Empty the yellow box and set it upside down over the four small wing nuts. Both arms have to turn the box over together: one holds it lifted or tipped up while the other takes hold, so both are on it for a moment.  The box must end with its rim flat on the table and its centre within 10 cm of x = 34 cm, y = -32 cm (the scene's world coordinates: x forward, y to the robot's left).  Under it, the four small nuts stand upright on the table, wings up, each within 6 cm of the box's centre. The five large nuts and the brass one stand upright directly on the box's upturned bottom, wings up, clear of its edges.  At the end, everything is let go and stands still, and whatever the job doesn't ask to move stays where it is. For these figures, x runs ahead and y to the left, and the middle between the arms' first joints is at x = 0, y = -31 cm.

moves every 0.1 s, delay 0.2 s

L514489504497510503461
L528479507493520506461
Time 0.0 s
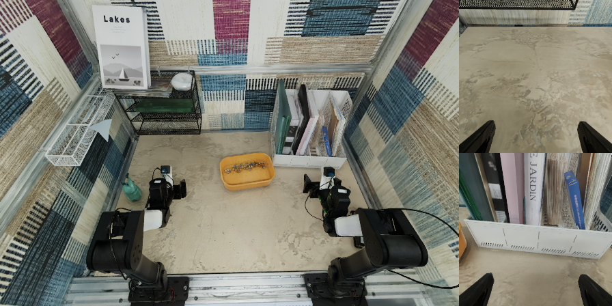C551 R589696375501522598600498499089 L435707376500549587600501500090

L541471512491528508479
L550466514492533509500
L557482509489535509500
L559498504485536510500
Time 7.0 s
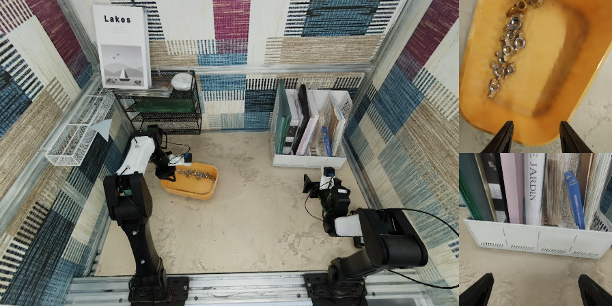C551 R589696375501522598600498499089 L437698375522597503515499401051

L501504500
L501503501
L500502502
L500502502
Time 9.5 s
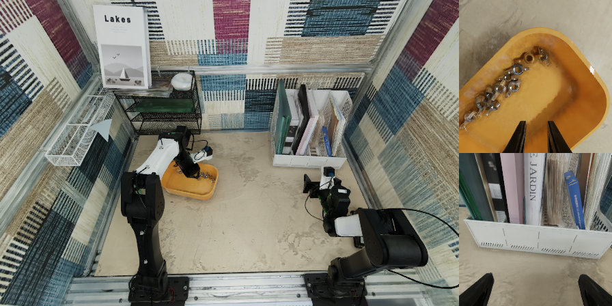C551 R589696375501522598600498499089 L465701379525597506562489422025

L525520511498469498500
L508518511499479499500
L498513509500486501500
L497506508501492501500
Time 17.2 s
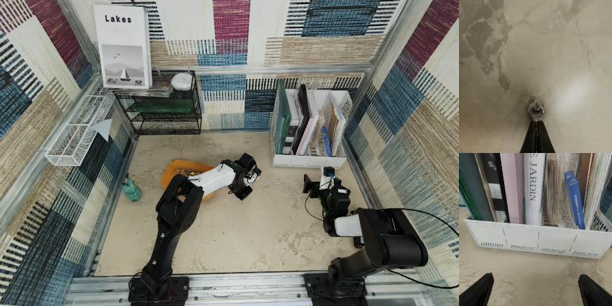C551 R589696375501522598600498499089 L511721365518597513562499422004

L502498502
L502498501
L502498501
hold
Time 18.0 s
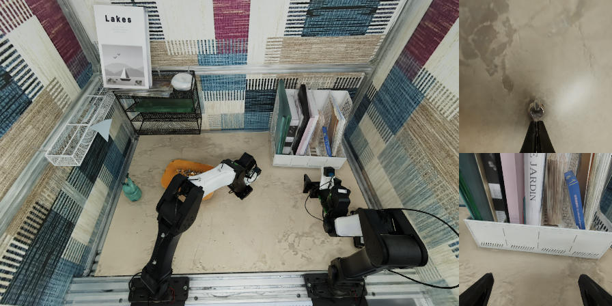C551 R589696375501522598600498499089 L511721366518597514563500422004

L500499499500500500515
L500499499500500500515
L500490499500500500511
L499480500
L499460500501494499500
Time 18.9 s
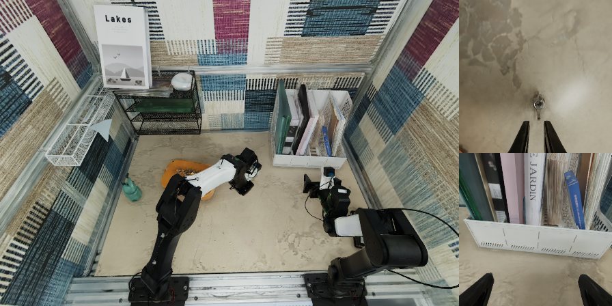C551 R589696375501522598600498499089 L511713367517597516568500426018

L432475520504476498500
L426492520503477499500
L430499521504479499500
L436495522506480498500
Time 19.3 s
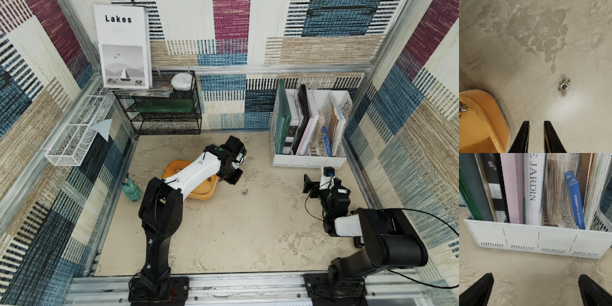C551 R589696375501522598600498499089 L493701374515596525585501447018

L439489525508481497500
L439487527509480496500
L438489526509480497500
L453504519508485497500
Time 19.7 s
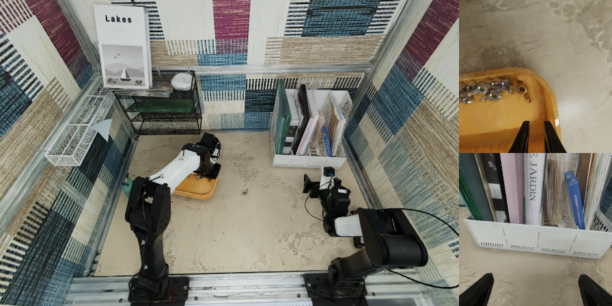C551 R589696375501522598600498499089 L472702382509595529594501467018

L470518512506491498500
L488515505505496499500
L499504504505499499500
L501497505505500499500
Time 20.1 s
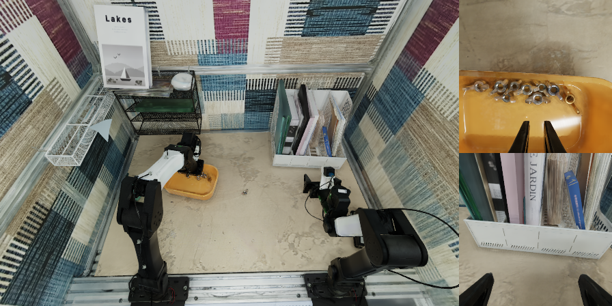C551 R589696375501522598600498499089 L458707386506594533598501481018

L501497503504500499500
hold
hold
L500498498
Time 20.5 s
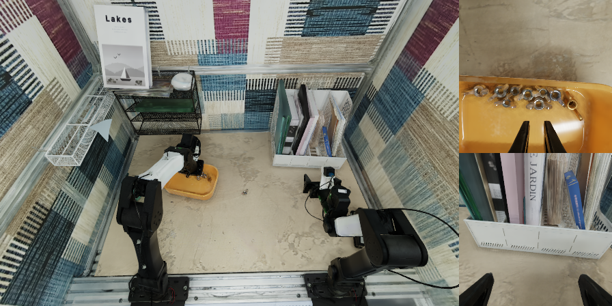C551 R589696375501522598600498499089 L458707388506593536598500481018

L500495500
L500493501
L501493501
L500495500
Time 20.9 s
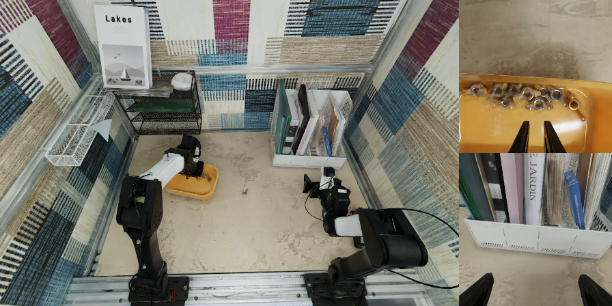C551 R589696375501522598600498499089 L458708388506593536598500481018

hold
hold
L500502499
L500502499
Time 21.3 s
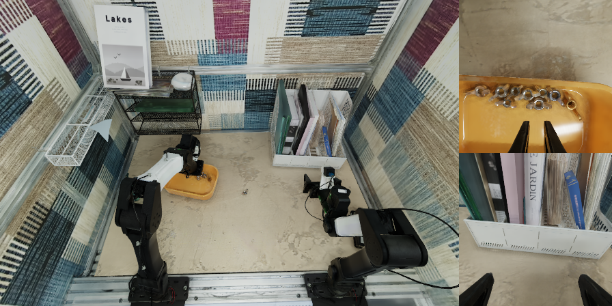C551 R589696375501522598600498499089 L458706388507592538598500481018

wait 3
L502508501499500500532
L503515502499500500532
L503515502499500500517
L503514501
L503512501
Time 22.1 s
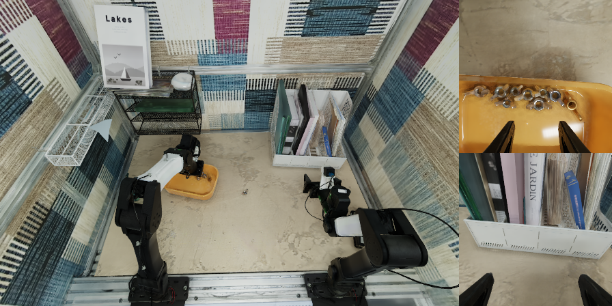C551 R589696375501522598600498499089 L458707388507592538598500481049

L503511501
L502511500
L503512500
L502511500
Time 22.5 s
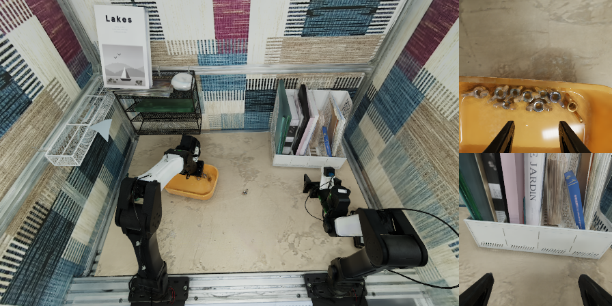C551 R589696375501522598600498499089 L458707388507592539598500482049

L502508500
L500503500
hold
hold
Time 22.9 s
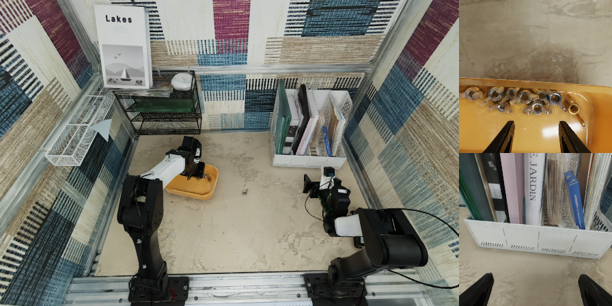C551 R589696375501522598600498499089 L459710388507593537598500481049

hold
L500506500
L501513500
L501519500
L501523500
L501523501
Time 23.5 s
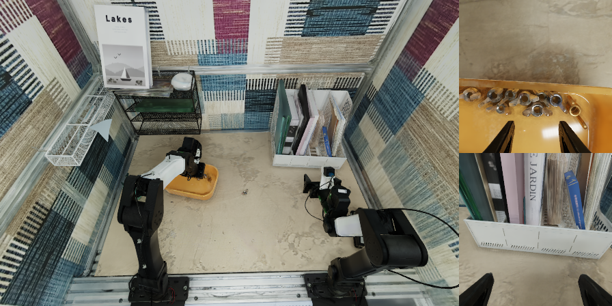C551 R589696375501522598600498499089 L459713388507593537598500481049

L501522502
L501513503
L501506503
L501500503
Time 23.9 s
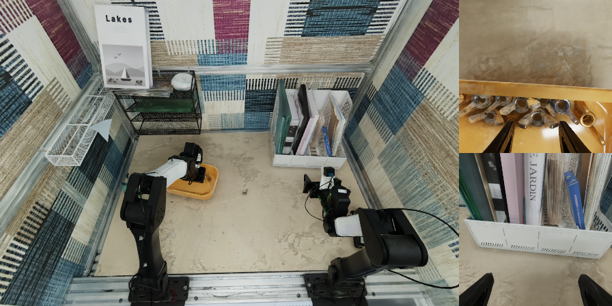C551 R589696375501522598600498499089 L459720387507593536598500481049

L501500502
hold
hold
hold
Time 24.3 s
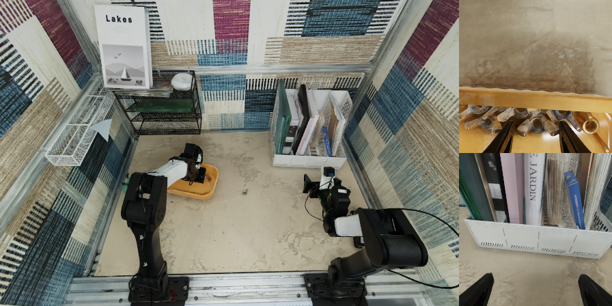C551 R589696375501522598600498499089 L459720388507593537598500481049

L501501498
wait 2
L500500500500500500495
L499500500500500500495
L499500500500500500492
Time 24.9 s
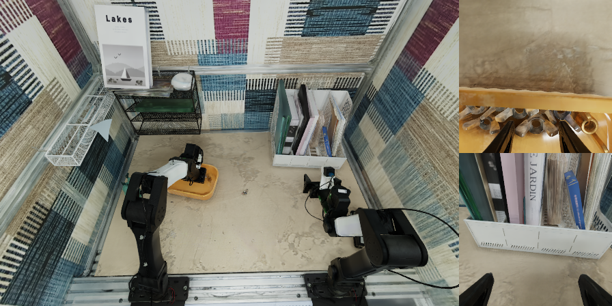C551 R589696375501522598600498499089 L459720388507593537598500481049

L499500500500500500492
L499500500500500500492
L499500500500500500492
L499500500500500500495
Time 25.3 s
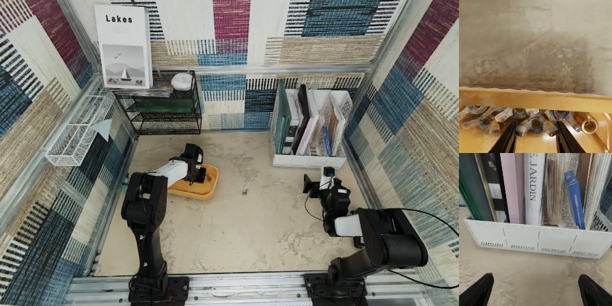C551 R589696375501522598600498499089 L459720388507593537598500481042

L499500500500500500495
L499500500500500500506
hold
hold
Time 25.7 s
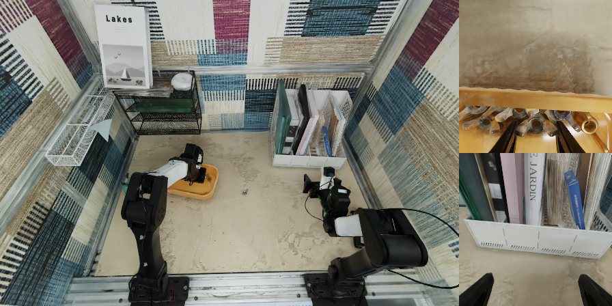C551 R589696375501522598600498499089 L459720388507593537598500481042

hold
L500483498
L500465497500501501500
L500443494500510501500
L500421493501518500500
L502424475504525499500
L501441452503529499500
L501469428500530500500
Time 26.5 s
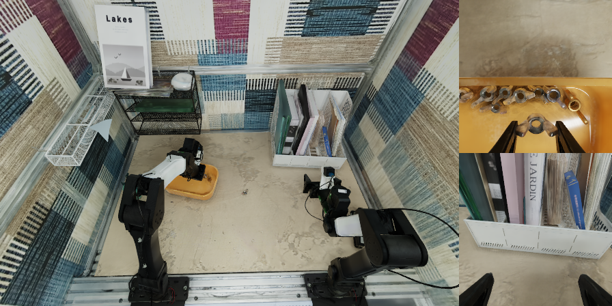C551 R589696375501522598600498499089 L460709387509593535596501473042

L502488420497530500500
L503494422498530500500
L504492426500529499500
L505497432502528498500
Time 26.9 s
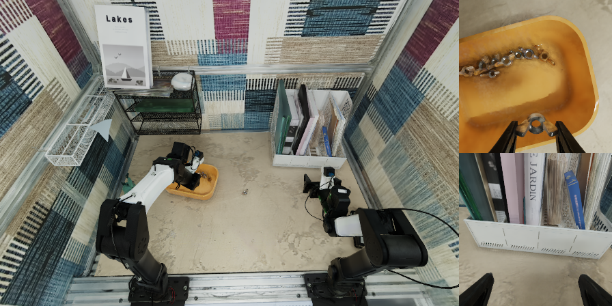C551 R589696375501522598600498499089 L459701363519594530584500445042

L505505436502528497500
L505524455501521498500
L505537474501514498500
L505540493503507498500
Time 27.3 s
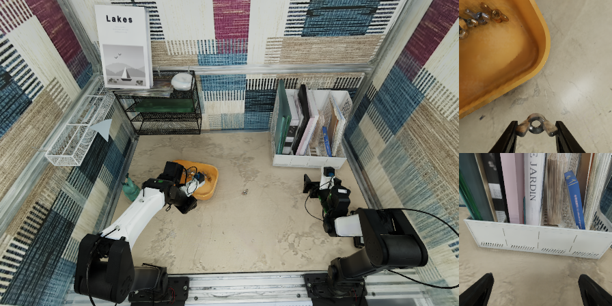C551 R589696375501522598600498499089 L459704341527594523568499427042

L506536505505505497500
L507524512507503496500
L507515514507503496500
L507503514507502496500
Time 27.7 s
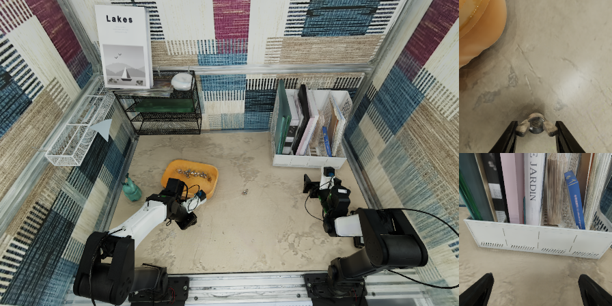C551 R589696375501522598600498499089 L458720336527595518565496424042

L506497512506502496500
L505497506503502497500
L504497503502502498500
L504497502501502498500
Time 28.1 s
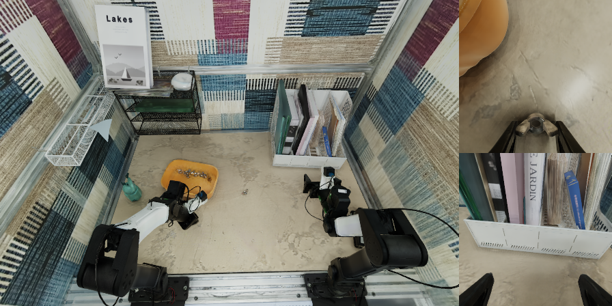C551 R589696375501522598600498499089 L459721338528593523564499423042

L503497501501502498500
L503497501
L502497501
L502497501
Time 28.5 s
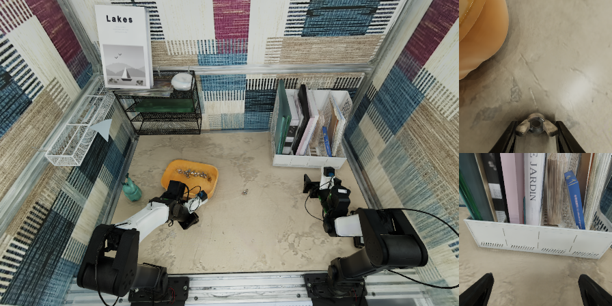C551 R589696375501522598600498499089 L459721339529593523563499423042

L501498501
L500498501
L500498502
L500498502
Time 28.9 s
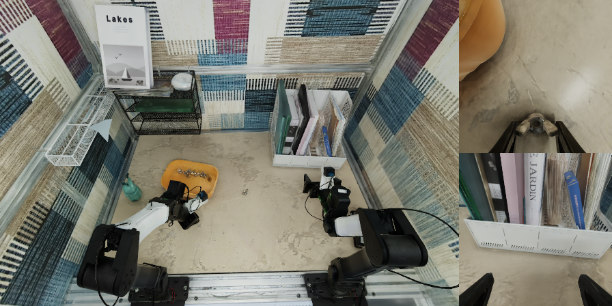C551 R589696375501522598600498499089 L460721339530593523563499422042

L500498502
L500498501
L500498502
L500498502
L500498502
L500498502
L500498501
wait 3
L499499500500500500514
L499499500500500500514
L499490500500500500510
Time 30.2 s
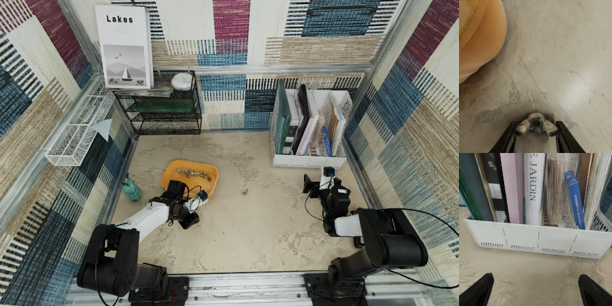C551 R589696375501522598600498499089 L460721339530592523563499422046

L499483499
L500464498500505502500
L499451497500510503500
L497451507499516506500
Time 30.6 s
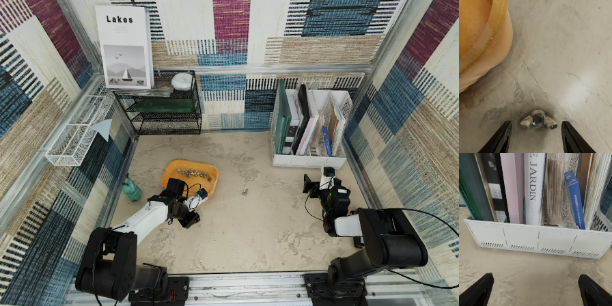C551 R589696375501522598600498499089 L460716340531592525563500422055

L495459516498521508500
L492483529495522509500
L491504538493523509500
L491515544493523509500
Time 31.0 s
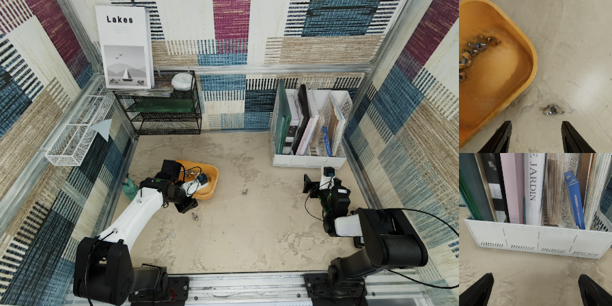C551 R589696375501522598600498499089 L460695351530591528549510414055

L492514549495523508500
L493510552498523507500
L492508554499522507500
L492511552498522507500
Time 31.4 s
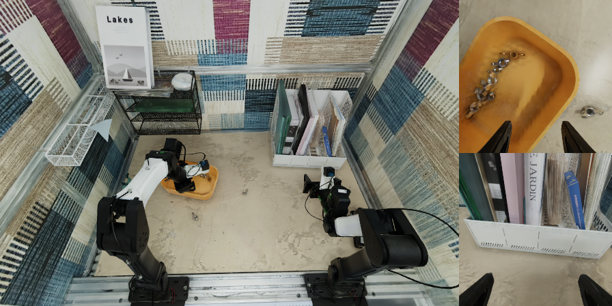C551 R589696375501522598600498499089 L457697371527594520530512405055

L491515551496523508500
L492531533494518507500
L493545516493514506500
L494543495491508504500
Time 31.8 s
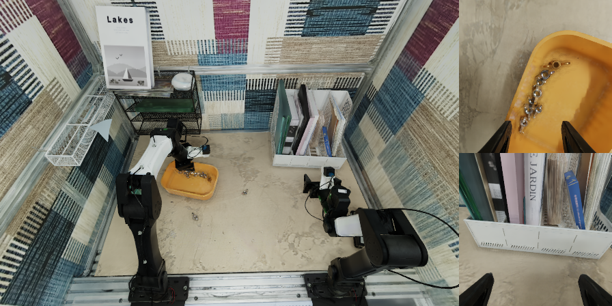C551 R589696375501522598600498499089 L456696391527594521513518403055

L496531493493505503500
L496521494495502502500
L497518494495501502500
L497518494495501502500
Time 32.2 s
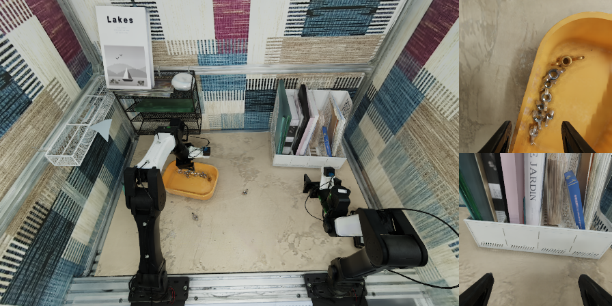C551 R589696375501522598600498499089 L455702393526595516504516401055

L496518494495501502500
L497518494495500502500
L497516495495500501500
L498510497497500501500
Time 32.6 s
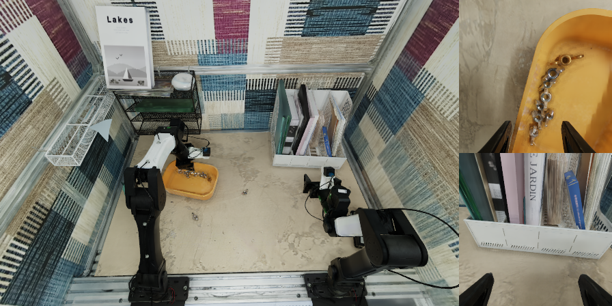C551 R589696375501522598600498499089 L455704393525596514503514401055

L499503499
L500498499
L500498499
L500498499
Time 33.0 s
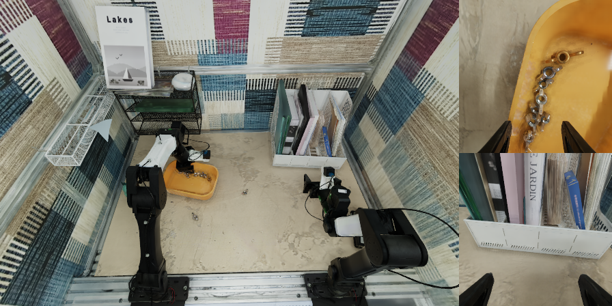C551 R589696375501522598600498499089 L454707392525596512502512401055

L500498499
L500498499
L500498500
hold
L500498500
L500498500
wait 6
L499503500500500500495
L497508500500500500495
L497508499500500500492
L498508498499500500492
L498508497498500500492
L498508496497500500492
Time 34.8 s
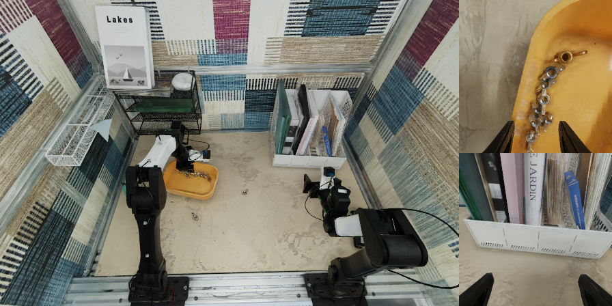C551 R589696375501522598600498499089 L454707393525596514502514401048

L498508494496500500492
L498508493496500500492
L498508492496499500492
L498508492495499500492
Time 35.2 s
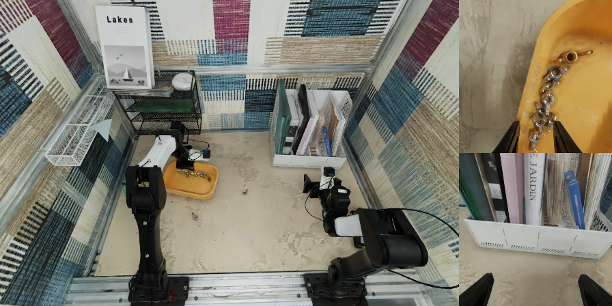C551 R589696375501522598600498499089 L454707394525596516502516401035

L498508491495499500492
L499508492495500500492
L502503501499500500492
L503499508503500499492
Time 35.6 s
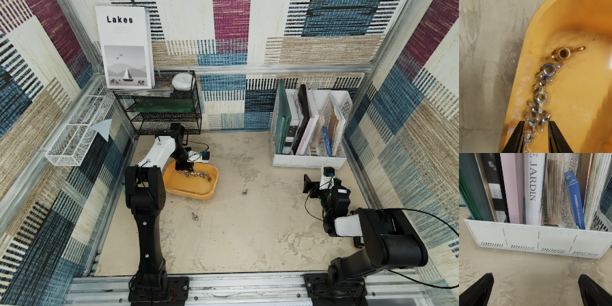C551 R589696375501522598600498499089 L453709390524597510503510400024

L503497510504500499493
L503495510504500499500
L503495509504500499500
L503496508504500499500
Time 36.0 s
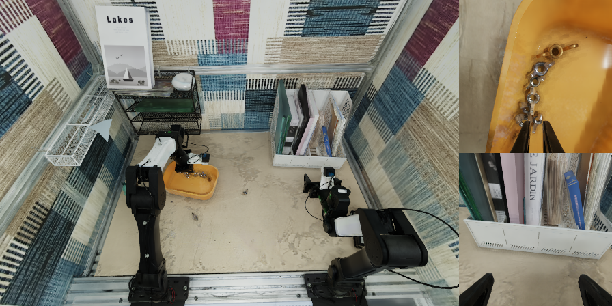C551 R589696375501522598600498499089 L453710390524597509503508400015

L502497506
L502497503
L502498501
L502498500
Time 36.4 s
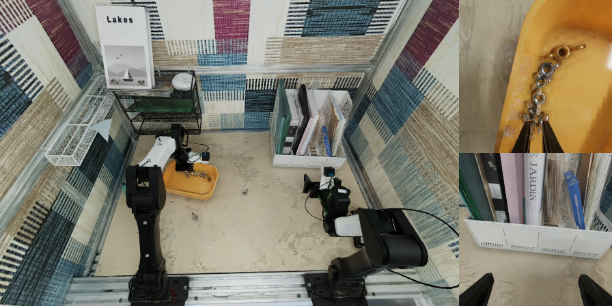C551 R589696375501522598600498499089 L453710392524596512503512401015

L501498500
L501498500
L501498500
L501498499
L501498500
L502505500
L503512500
L502519500
L502526498
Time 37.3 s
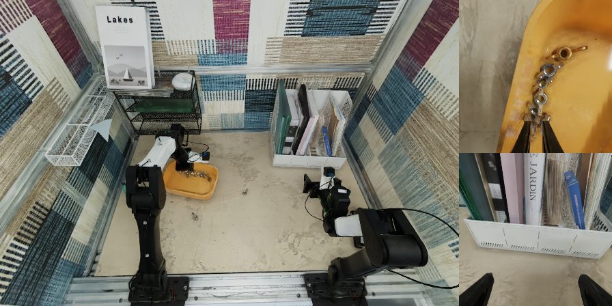C551 R589696375501522598600498499089 L453710392524596513503512401015

L501529497
L501530498
L501525498
L501520497
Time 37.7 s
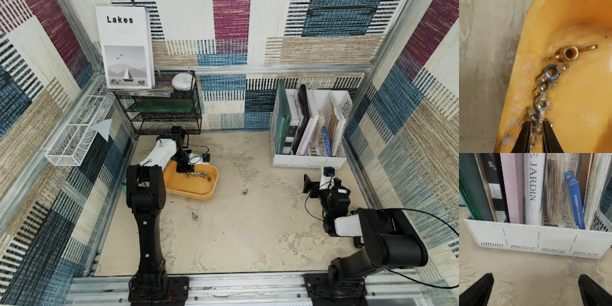C551 R589696375501522598600498499089 L453715393524596514503514401015

L501514497
L501514495497501500500
L501514494496501500500
L501514494496501500500
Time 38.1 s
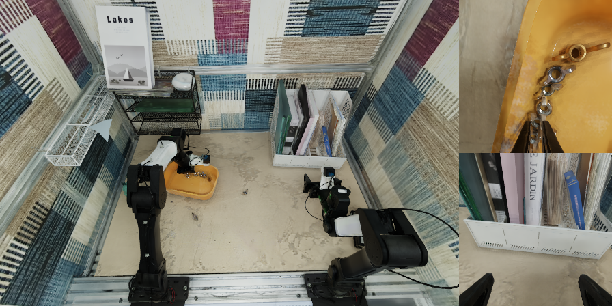C551 R589696375501522598600498499089 L453716393524596515503515401015

L501514494496501500500
L501513494496501500500
L501513494496501500500
L501512494496501500500
L501508494496501500500
L501504494496501500500
L501494494496501500500
L501483495497501500500
L500473495
L500463497
L500468498
